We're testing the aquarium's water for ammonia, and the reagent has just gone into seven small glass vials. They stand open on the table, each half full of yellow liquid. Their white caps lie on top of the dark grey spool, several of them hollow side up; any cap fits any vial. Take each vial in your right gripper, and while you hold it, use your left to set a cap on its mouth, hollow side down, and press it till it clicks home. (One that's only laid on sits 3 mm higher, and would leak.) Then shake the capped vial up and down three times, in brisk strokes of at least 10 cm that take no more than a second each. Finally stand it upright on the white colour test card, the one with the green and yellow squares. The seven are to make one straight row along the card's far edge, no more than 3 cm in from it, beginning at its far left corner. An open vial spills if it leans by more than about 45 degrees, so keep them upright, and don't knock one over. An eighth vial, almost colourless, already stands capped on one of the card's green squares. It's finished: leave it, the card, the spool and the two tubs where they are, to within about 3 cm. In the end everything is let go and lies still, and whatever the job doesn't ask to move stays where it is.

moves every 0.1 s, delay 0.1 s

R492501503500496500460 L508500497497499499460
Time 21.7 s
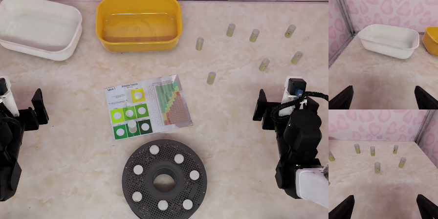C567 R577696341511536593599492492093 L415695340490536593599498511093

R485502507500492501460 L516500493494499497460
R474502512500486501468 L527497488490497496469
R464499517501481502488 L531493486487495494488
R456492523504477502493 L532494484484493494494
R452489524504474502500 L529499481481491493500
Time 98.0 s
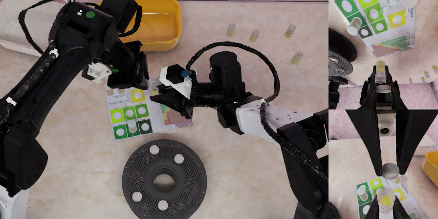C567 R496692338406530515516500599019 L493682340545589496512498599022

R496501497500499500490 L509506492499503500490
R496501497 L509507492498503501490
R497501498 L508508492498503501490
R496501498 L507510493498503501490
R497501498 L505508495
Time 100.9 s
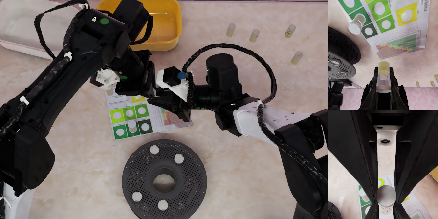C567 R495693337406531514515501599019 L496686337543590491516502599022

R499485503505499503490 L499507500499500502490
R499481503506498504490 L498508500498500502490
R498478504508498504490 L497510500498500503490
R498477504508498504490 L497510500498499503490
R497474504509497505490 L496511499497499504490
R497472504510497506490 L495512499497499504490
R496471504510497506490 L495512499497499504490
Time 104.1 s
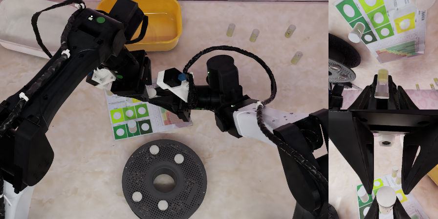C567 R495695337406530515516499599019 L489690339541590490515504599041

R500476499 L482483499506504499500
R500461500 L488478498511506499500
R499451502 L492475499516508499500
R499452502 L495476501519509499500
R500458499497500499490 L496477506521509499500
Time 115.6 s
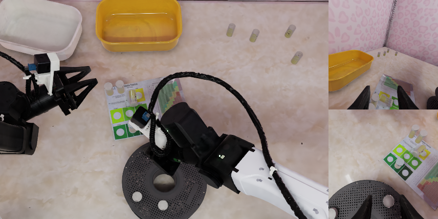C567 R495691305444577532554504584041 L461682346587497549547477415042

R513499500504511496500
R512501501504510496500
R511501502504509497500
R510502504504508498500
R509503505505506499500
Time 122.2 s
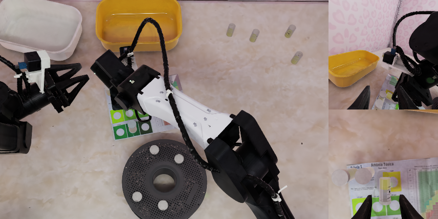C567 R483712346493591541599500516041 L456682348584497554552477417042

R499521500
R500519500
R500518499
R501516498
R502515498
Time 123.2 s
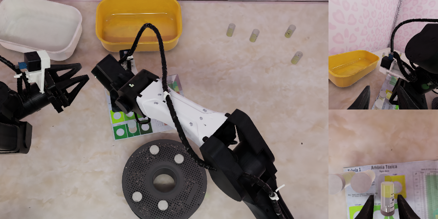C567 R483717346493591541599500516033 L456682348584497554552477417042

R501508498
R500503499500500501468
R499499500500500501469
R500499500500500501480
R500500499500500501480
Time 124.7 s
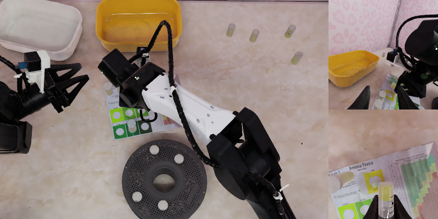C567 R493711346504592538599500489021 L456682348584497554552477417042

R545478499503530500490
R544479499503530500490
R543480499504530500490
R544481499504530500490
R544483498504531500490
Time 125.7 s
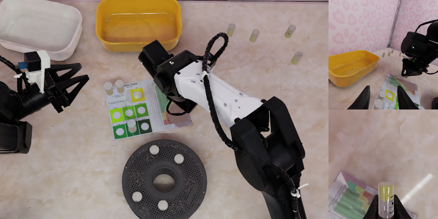C567 R523714347527593526567501425021 L456682348584497554552477417042

R516497497503514498490
R513499495502511497490
R511502495501507497490
R508502497501504497490
R507503498501502496490
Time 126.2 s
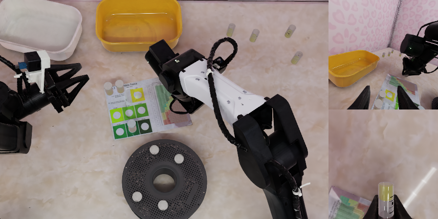C567 R525716346529593524559503420021 L456682348584497554552477417042

R506503499501502496490
R506505499500502496490
R507507498500501496490
R507509497499501495490
R507506497499501495490
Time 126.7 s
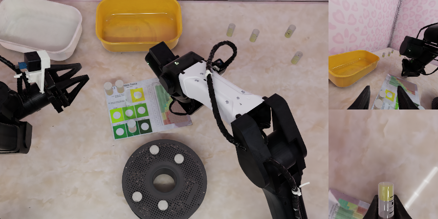C567 R525718347529593525559503419021 L456682348584497554552477417042

R507502498500501496490
R507500498500501496490
R507500497499501496490
R507500496499501496490
R507500496499501496490
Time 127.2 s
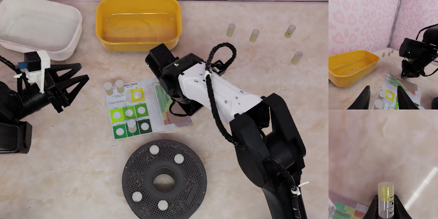C567 R525719347529592525559504419021 L456682348584497554552477417042

R506500497499501496490
R505500497499500497490
R504500497
R503500497
R502500498
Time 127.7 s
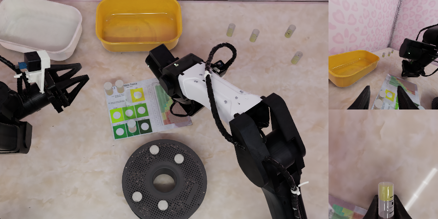C567 R526719346531592525558502419021 L456682348584497554552477417042

hold
hold
hold
hold
R499500500500500500514
R499500500500500500506
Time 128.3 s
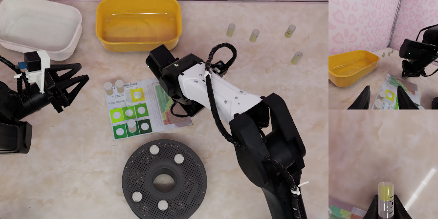C567 R527719346532591525558501419022 L456682348584497554552477417042

hold
hold
hold
hold
hold
R499500501500500500515
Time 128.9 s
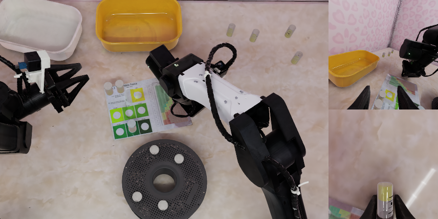C567 R527719346532591524558501419030 L456682348584497554552477417042

R499500501500500500515
R500499501500500500508
hold
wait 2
R499491501
R499484501
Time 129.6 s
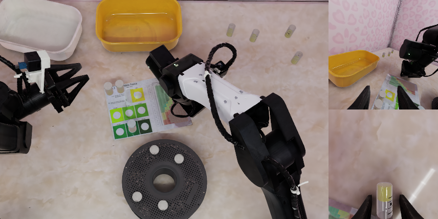C567 R527719346533591524558500419041 L456682348584497554552477417042

R499477501
R500473501
R501474501500500502500
R503474501
R503476501500500503500
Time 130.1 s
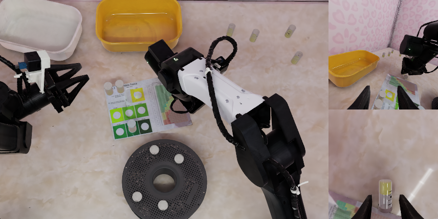C567 R527714346534591522558498418041 L456682348584497554552477417042

R502476502500500504500
R501475502501500505500
R499476502501499505500
R498479501497486502500
R496479501493473499500
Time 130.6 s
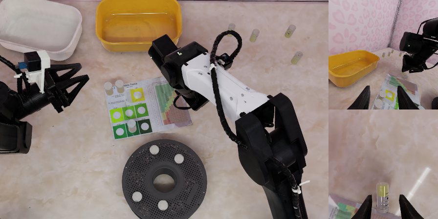C567 R529712347534592520558496419041 L456682348584497554552477417042

R495480502487453494500
R495479502482439491500
R495479503479429488500
R495479503478425487500
R495480503477423487500
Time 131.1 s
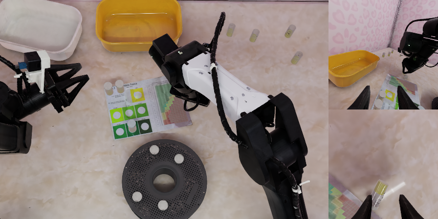C567 R529712346534592519594468485041 L456682348584497554552477417042

R495480503477422486500
R495480503476421486500
R495481502476420486500
R496482502476420486500
R495482503476420486500
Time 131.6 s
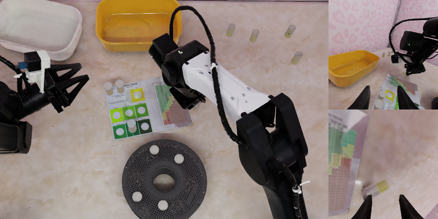C567 R529711347534592520556463575041 L456682348584497554552477417042

R495482503476420486500
R495482503476420486500
R495482503478426487500
R496482503480432489500
R495482503485445492500
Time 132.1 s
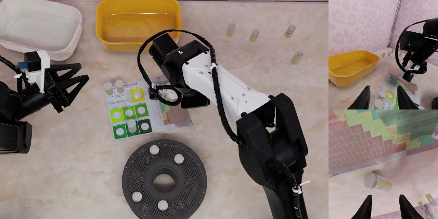C567 R529711347534592520477488597041 L456682348584497554552477417042

R495482503488455495500
R495482503494471498500
R495482503498482501500
R495482503500490503500
R495482502502494504500
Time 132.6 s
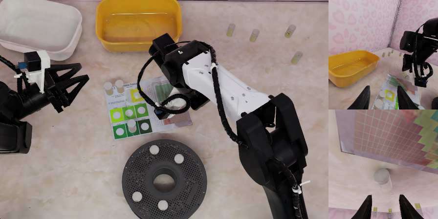C567 R529711347534592520445502583041 L456682348584497554552477417042

R496482502502496504500
R496482502503497505500
R496485501502498504500
R497491500501499503500
hold
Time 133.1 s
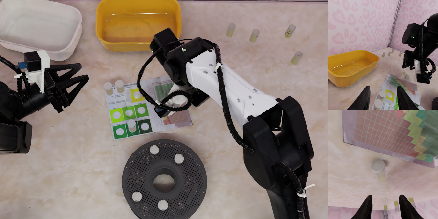C567 R528705348529593524442498581041 L456682348584497554552477417042

R500505498
R501505498
R501504499
R502504499
R501504499
R501504499
R501504499
R501504499
R501503499
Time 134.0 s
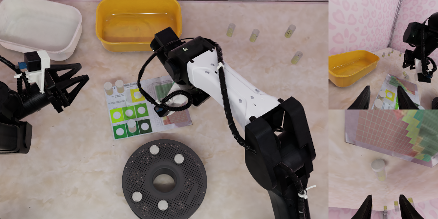C567 R528706347529593523442498581041 L456682348584497554552477417042

R500502500
R500502500
R500502500
R500502500
R500502500
R500502500
hold
R503509499500495500500
R505516498500490500500
R505519499500488500500
R500511505503487502500
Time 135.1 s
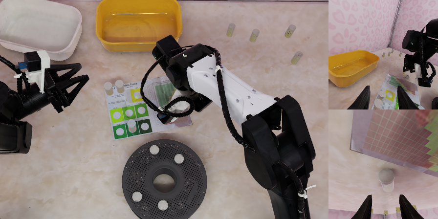C567 R531715344532593519437505578041 L456682348584497554552477417042

R494501511506490504500
R493498511506493504500
R493493510506496504500
R494495508505497504500
R496496505503498503500
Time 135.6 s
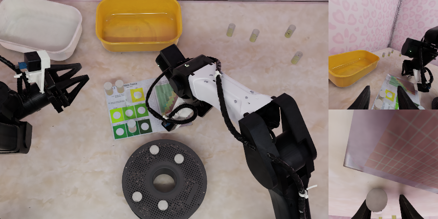C567 R530719346529593525432501573041 L456682348584497554552477417042

R497497503502498503500
R497497502502498502500
R497498501
R498498500501498502495
R498498500500498502495
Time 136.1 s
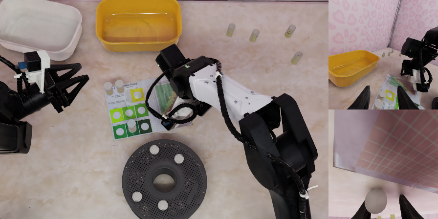C567 R530719347528592526432500573039 L456682348584497554552477417042

R498498499500498502493
R498498499
R498498499500499502495
R498498499
R497499500500500502468
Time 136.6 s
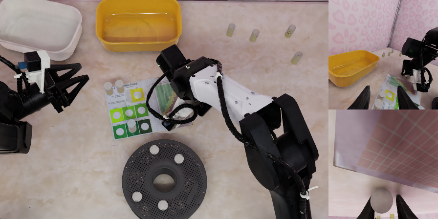C567 R530719347528592527431499573025 L456682348584497554552477417042

R498499500500500502469
R498499499500500501482
R498500499500500501481
R499491499500500501481
R499483499
R498474499498500503490
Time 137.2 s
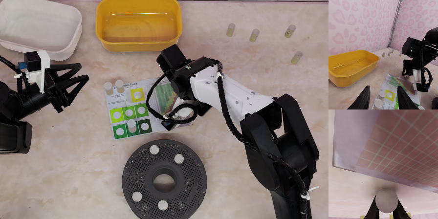C567 R530719346526593526431499572019 L456682348584497554552477417042

R498465500498501504490
R492462505497504510490
R487462507496506515490
R482469507493507520490
R479477504491508521490
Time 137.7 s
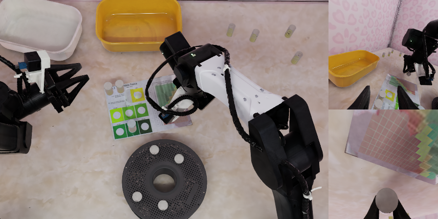C567 R525709348510598519435493575019 L456682348584497554552477417042

R475486501489509522490
R473494500487509522490
R472502499485509522490
R472504499484509522490
R471502500485509523490
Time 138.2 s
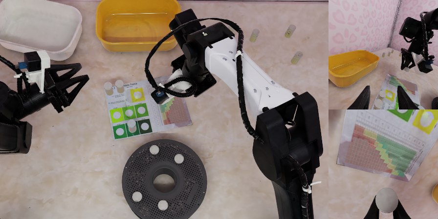C567 R517706350485599507444486582019 L456682348584497554552477417042

R470499501486509524490
R469498502486509524490
R468498503486510525490
R467498504485510525490
R467498504485510525490
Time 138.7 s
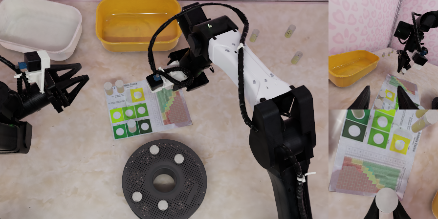C567 R507707351456589493458486590019 L456682348584497554552477417042

R466496507486509526490
R466495507487509526490
R466494509487509527490
R465493510487510527490
R466494509487509527490
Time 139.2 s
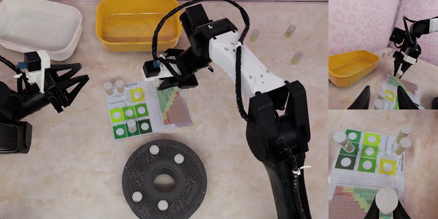C567 R497706353431571487471489595019 L456682348584497554552477417042

R469496507487508525490
R476498505489506520490
R479497505490505517490
R481497505492504514490
R483497505493504513490
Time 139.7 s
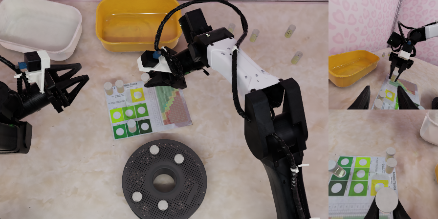C567 R490705354418555487479493598019 L456682348584497554552477417042

R485499504493503512490
R486500504493503511490
R485498505493503512490
R486498504493503511490
R488499503495502509490
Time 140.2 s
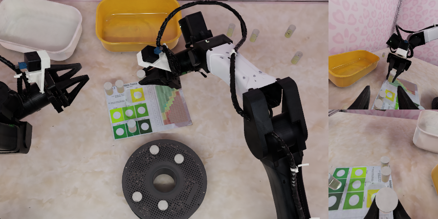C567 R487705355412545488485497599019 L456682348584497554552477417042

R490499503496501506490
R492499502498500505490
R493500501498499504490
R494501500498499503490
R494502499498499502490
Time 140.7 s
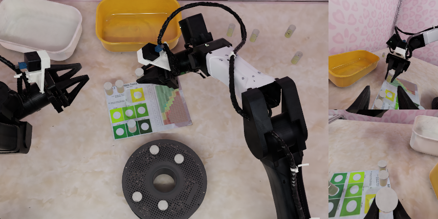C567 R486705356410541488486498599019 L456682348584497554552477417042

R495501500
R495499500
R496496501
R496495501
R497496501
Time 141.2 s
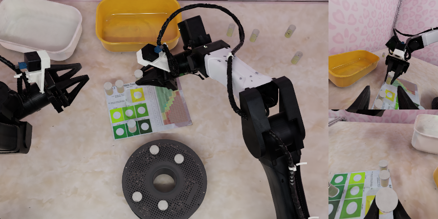C567 R485705355409540487486500599019 L456682348584497554552477417042

hold
hold
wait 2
R497507500
R494515500500501498490
R491522499
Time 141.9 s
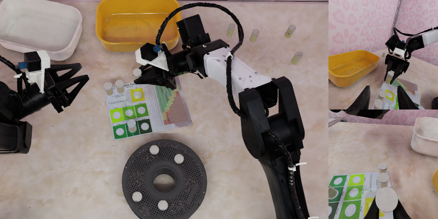C567 R484706355409539487485499599019 L456682348584497554552477417042

R491525499500501497490
R494523500500501496490
R497521501500502496490
R498517503501502496490
R499514504502502497490
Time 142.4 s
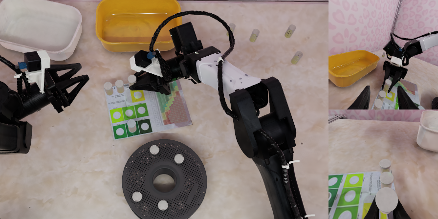C567 R481712354409540485484500599019 L456682348584497554552477417042

R499514504501502497490
R499513504501502497490
R498514504501502497490
R498513503502502497490
R498510504502502497490
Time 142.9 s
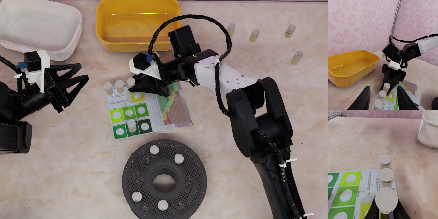C567 R480716354410540485484500599019 L456682348584497554552477417042

R500508504502502497490
R501507504501502497490
R501507504501502497490
R501506504501502497490
R502506503501502497490
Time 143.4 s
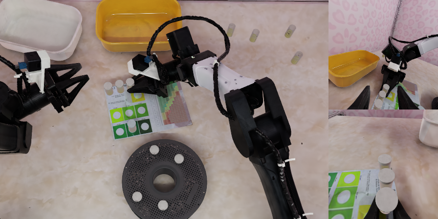C567 R480716354410540485484500599019 L456682348584497554552477417042

R502505503501502498490
R501504502
R501503501
R501503499
R501503498
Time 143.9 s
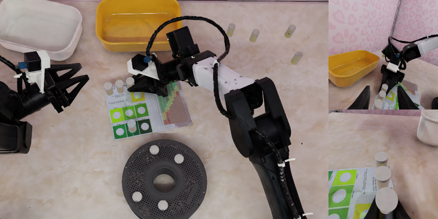C567 R480717355410542488486498599019 L456682348584497554552477417042

R501503498
R501502498
R501502497
R501502497
R501502497
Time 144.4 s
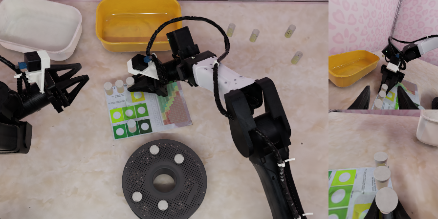C567 R479717356410541488485498599019 L456682348584497554552477417042

R502502498
R502502498
R502502498
R502502498
R502502498
R502502498
R501502498
R501502498
R501502499
R501501499499500499537
R501501499499500499537
R500500500500500499529
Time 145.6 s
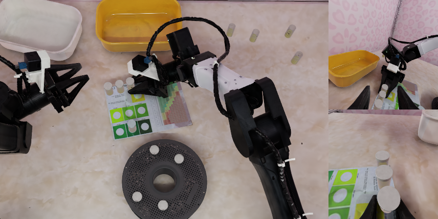C567 R480718354410542486485502599055 L456682348584497554552477417042

R499497504
R502490505503501500500
R505482505503501500500
R508470504503501500500
R511458504503501501500
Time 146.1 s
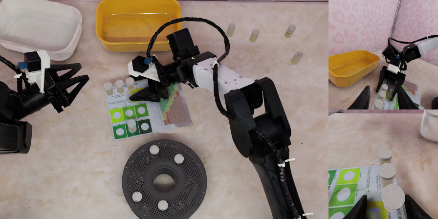C567 R481717352411544485485505599056 L456682348584497554552477417042

R511449501504503500486
R511441501506506500486
R510441492506510499492
R508445486506514497500
R508452484506517496500
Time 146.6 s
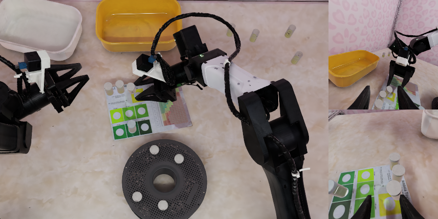C567 R489707344415552491496511599042 L456682348584497554552477417042

R503455484508518496500
R499458484508519496500
R499459485508519496500
R500460486508520497500
R502462486508521497500
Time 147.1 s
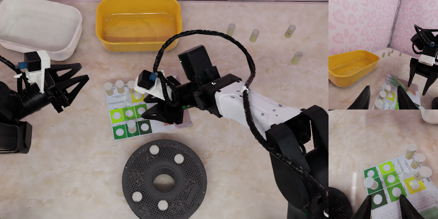C567 R492701330423564504515512598042 L456682348584497554552477417042

R502464484508521497500
R502464484507521497500
R501465484507522497500
R503468483506522497500
R504473482505522496500
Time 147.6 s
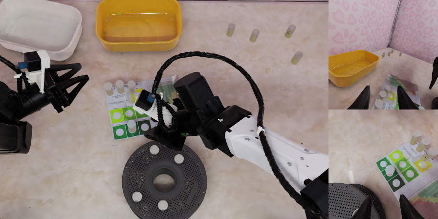C567 R495696315436574520537507592042 L456682348584497554552477417042

R504477485504521497500
R502479493504517499500
R502481497505515501500
R500481498505514502500
R497481498505511504500
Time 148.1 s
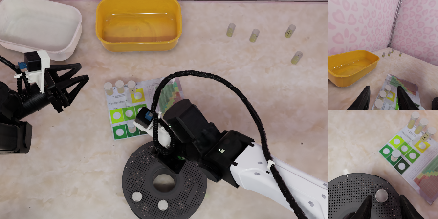C567 R499696306450581530553502584042 L456682348584497554552477417042

R494480501506509505500
R494481504506508506500
R492481504506507506500
R491482505506506507500
R489482506506506507500
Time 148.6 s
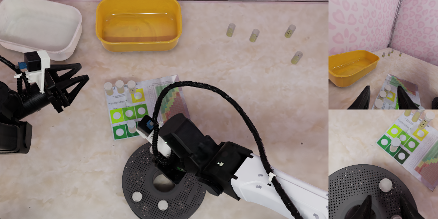C567 R501698302457584533560499580042 L456682348584497554552477417042

R489484508506504508500
R487484510506503509500
R487483510506502509500
R485480511506502510500
R484478512507501510500
